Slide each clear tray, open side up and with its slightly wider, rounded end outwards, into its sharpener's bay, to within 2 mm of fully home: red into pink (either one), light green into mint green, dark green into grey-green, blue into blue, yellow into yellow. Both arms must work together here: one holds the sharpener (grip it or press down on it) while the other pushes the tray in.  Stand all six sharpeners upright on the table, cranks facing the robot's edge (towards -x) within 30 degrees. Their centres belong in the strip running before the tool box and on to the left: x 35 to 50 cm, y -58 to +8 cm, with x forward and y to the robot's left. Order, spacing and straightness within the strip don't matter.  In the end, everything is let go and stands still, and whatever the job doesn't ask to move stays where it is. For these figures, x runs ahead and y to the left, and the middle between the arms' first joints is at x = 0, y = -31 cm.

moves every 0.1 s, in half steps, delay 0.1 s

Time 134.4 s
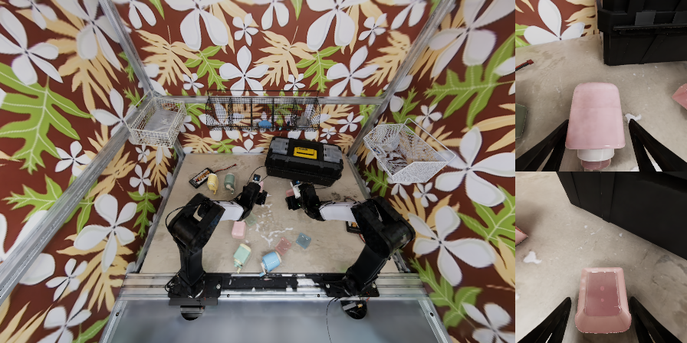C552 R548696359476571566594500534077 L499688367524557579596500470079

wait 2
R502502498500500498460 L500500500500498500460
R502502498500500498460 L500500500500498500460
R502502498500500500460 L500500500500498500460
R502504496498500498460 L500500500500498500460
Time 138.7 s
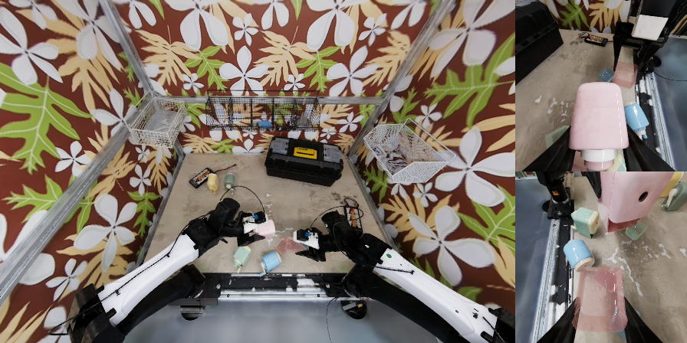C552 R537670288428569508511501599053 L505658300580558513516501401054

R474492500503496508490 L501516452498532496490
R478494502504498506490 L501514456496528496490
R482496501504500506490 L501512460496524496490
R484498501 L501512460496524496490
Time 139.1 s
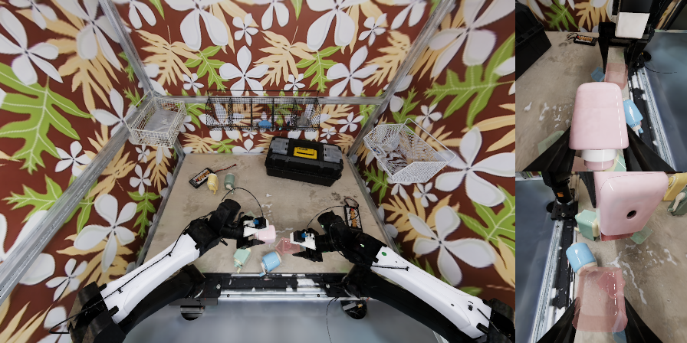C552 R534671288426568506509501600053 L505660296581559505506501400054

R484500503 L501514462496526496490
R484500503 L499514462494526496490
R488496505 L498510466494522496490
R492494503 L498504470496518496490
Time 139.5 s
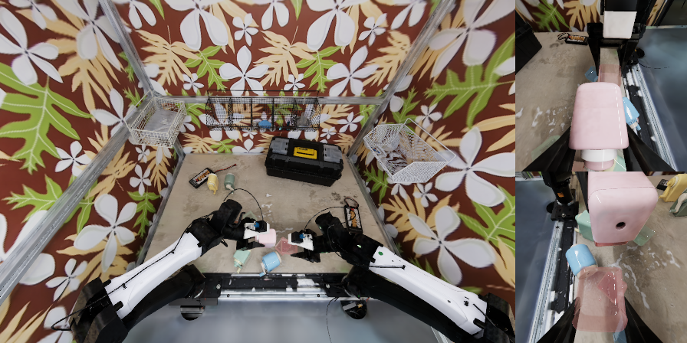C552 R533672288426567506509501600053 L506661294581559500499501400054

R494492504 L498502474496512496490
R494492502 L498500476494510496490
R494494502 L498500478494510496490
R496494502 L497500480494508496490
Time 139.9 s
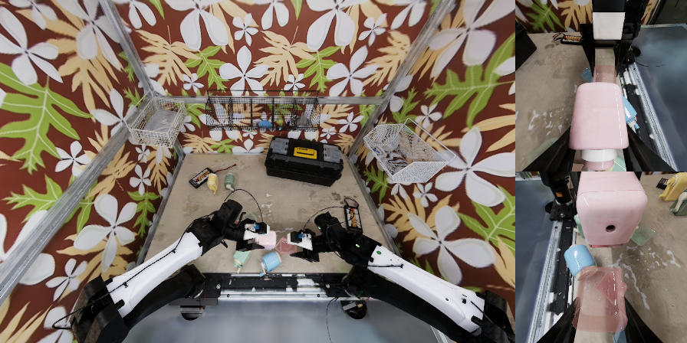C552 R532672288426567506509501600053 L506662293581558496494500400054

R498496502 L497500486496506496490
L499498492
L500496498
L500496500
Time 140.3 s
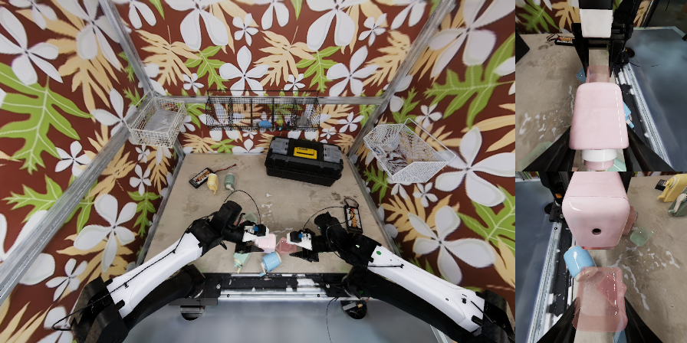C552 R532672288426567507510500600053 L506662291582557492491499400054

hold
hold
hold
hold
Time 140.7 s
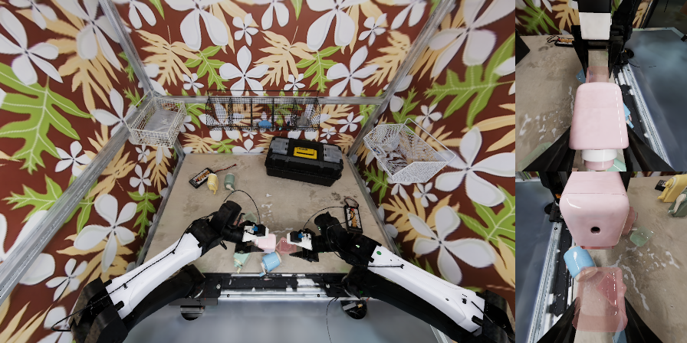C552 R532672288426567507510500600053 L505662291582557492491499400054

hold
R490500495496494500490
R481500491492490499490
R474496492492490499490
R468488498494492502490
R466478502498496506490
R466474504499498508490
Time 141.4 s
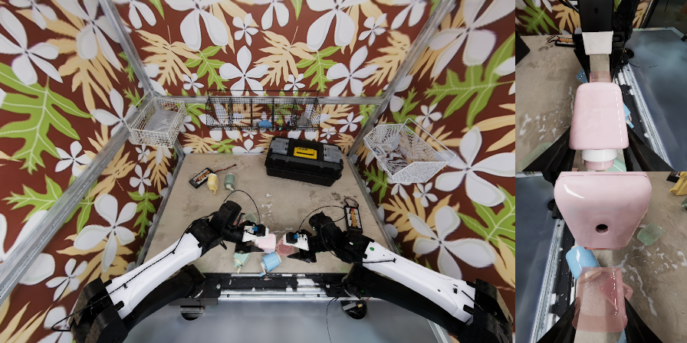C552 R529674287428569501506504600053 L505662291582557492491499400054

R474476506501498508490
R479482509
R483484511
R481484509
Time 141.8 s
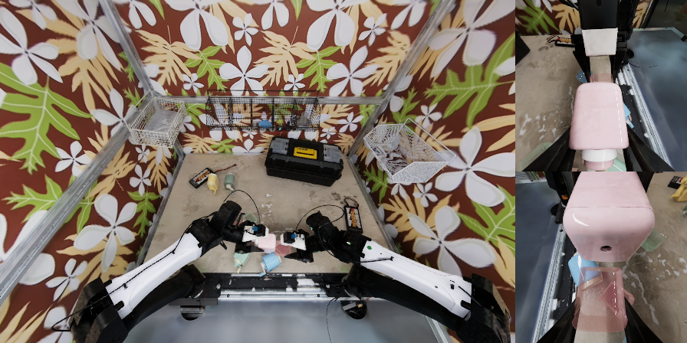C552 R527673287427568500505505600053 L505662291582557492491499400054

R481484509
R483480509
R489478509
R491476509
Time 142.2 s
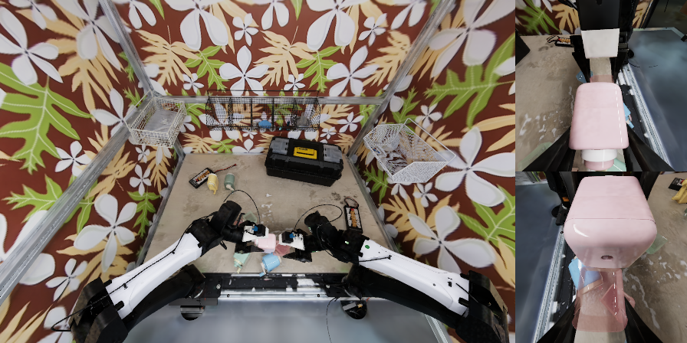C552 R525672287426567500504504600053 L505662291582557492491499400054

R493478508
R496482506
R498488504
R500490502
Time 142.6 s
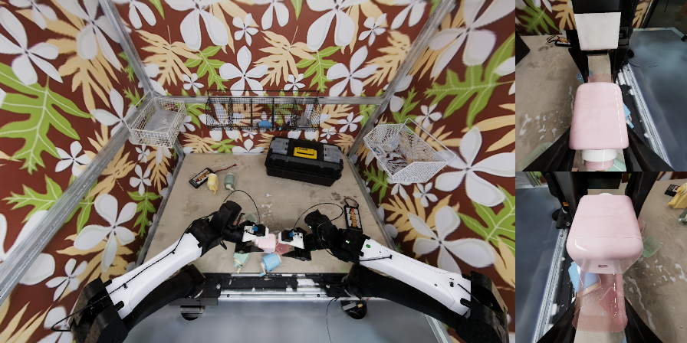C552 R524670288425566501504504600053 L505662291582557492491499400054

R500492502
R500492502
R498492504
R500496502
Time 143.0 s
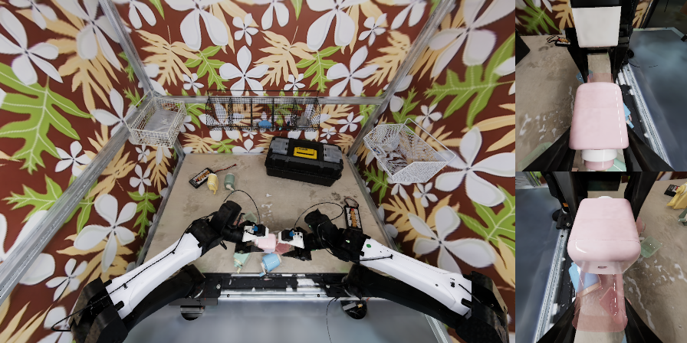C552 R524669288425567501505504600053 L505662291582557492491499400054

R498496502
hold
R498498502
R498498502
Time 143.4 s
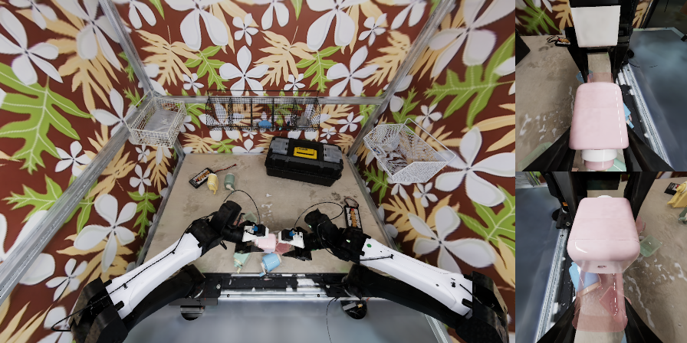C552 R524669288426567501505504600053 L505662291582557492491499400054

R498498502
hold
R498498502
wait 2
R494496502496500502490
R490496501490500501490
R490496501496500502490
R492496499504498502490
R494496498510498503490
